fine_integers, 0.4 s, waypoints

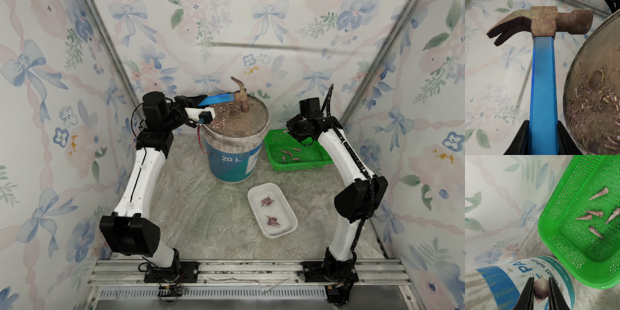R 520 -193 283, 69 11 -71, -56 -54 -63, 14. L 449 171 478, 72 -69 -1, -20 -19 -96, 25. Camera -119 78 884, 63 -1 -78, 0 -100 1
51961,-19276,28272,-22677,11651,-8415,1413,44898,17059,47805,-10416,17180,-19109,2461

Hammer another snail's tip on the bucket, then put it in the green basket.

55462,-19640,19961,-23286,11502,-8047,0,44893,17051,47879,-10471,17192,-19117,0
